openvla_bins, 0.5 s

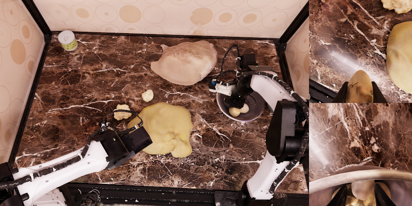R 312 -11 914, -2 31 95, 40 -87 30, 45. L -123 174 784, -13 19 97, 86 -46 20, 35. Camera 866, 0 -42 -91

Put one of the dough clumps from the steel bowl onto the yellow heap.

128 131 137 128 128 128 121 128 128 128 128 129 128 88
